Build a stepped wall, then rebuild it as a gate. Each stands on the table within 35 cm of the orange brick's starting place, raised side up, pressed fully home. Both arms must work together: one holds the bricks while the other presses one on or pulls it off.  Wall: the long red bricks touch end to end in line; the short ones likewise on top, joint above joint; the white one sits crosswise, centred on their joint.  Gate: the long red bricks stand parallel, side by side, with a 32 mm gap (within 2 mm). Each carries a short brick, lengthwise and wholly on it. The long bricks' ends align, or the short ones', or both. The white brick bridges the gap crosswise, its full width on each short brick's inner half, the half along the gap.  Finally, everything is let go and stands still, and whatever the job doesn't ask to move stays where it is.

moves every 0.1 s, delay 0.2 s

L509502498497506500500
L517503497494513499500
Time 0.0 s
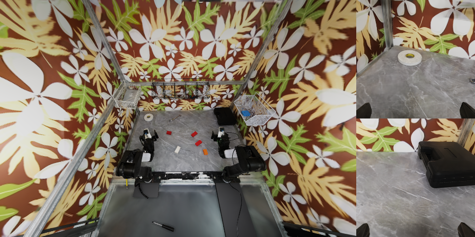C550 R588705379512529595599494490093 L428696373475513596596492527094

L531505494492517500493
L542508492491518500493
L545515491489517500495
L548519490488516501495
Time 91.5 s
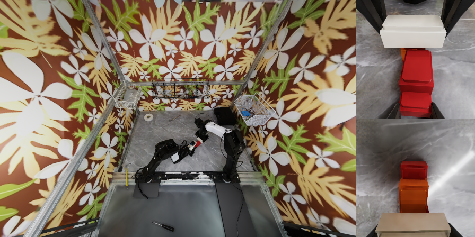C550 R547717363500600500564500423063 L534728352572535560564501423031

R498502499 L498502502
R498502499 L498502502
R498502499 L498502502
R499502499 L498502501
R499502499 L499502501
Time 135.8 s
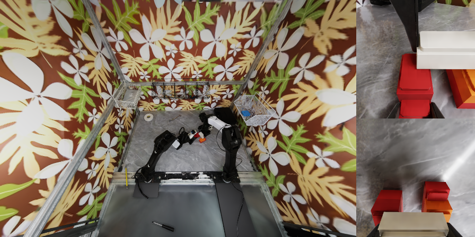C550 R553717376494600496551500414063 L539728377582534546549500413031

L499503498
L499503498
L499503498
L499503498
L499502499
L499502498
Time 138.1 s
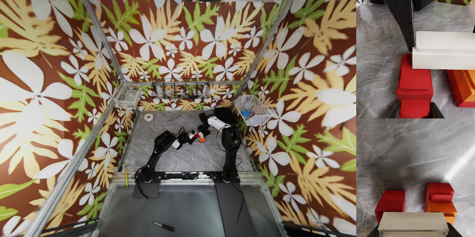C550 R552718377493600498551501414063 L539728377582535546549499413031

R497506493497504499490 L499502500
R497506493498500499490 L499502500
R497506494498494499490
R497507494498498499490 L499502499
R498507494497503499490
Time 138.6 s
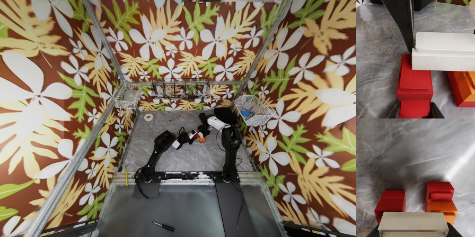C550 R552718377493600498550501413063 L539728377582535546549499413031

R498507495497500499490 L499502499
R498508495497495499490
R499509495497497499490
R499510495497501498490
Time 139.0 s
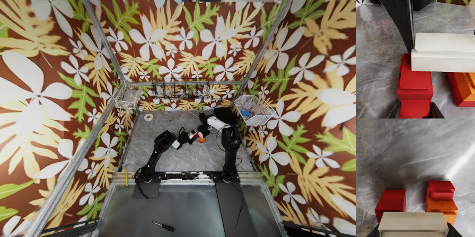C550 R552718377493600498549501413063 L539728377582535546549499413031

R499511494496500498490
R500513493496497498490
R501514492496498498490
R501514492496500498490
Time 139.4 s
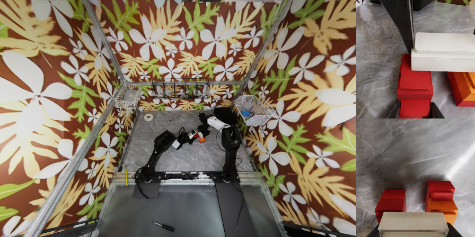C550 R552718377493600497549501413063 L538728377582535546549499413031

R502515491495499499490
R502517489494498500490
R503518488492498501490
R503519486491498502490
R502519486491498502490
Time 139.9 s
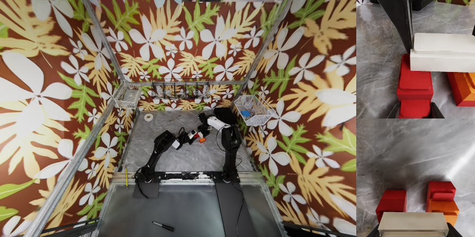C550 R552718377493600498550501413063 L538728377582535546549499413031

R502519486492499501490
R502519486495498495490
R502520487498498489490
R504519487498499489490
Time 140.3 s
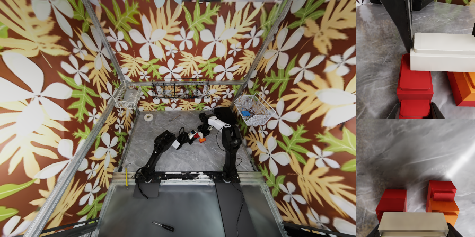C550 R552718377491600497550502413063 L538728377582535546549499413031

R505519488498499491490
R505520487493500498490
R504520487490500504490
R504519488491500502490
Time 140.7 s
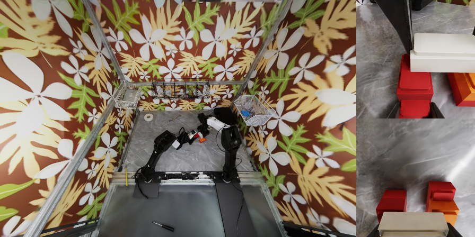C550 R551718377496600500551502414063 L538728377582535546549499413031

R502518488493499500490
R501514489495498498490
R502510491496499498490
R502510491496499498490
